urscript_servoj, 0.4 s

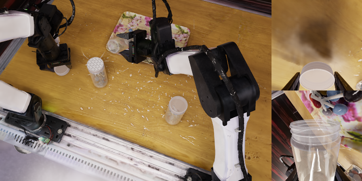R joints 42 126 72 26 -37 105, 345 137 81, 14 92 -37, -56 -23 -79, 55. L joints 6 81 40 -49 2 -26, 207 318 31, 2 -4 -100, 53 -85 4, 55. Camera -97 -81 735, 40 15 -91, 34 -94 0
servoj([0.7337, 2.2007, 1.2582, 0.4578, -0.6389, 1.8282]) # right
rq_move(106) # right
servoj([0.1019, 1.4147, 0.7022, -0.8504, 0.0323, -0.4563]) # left
rq_move(105) # left

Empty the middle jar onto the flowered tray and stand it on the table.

servoj([0.7381, 2.1661, 1.2971, 0.4066, -0.6282, 2.0364]) # right
rq_move(216) # right
servoj([0.0944, 1.4373, 0.6483, -0.7876, -0.0005, -0.4461]) # left
rq_move(216) # left
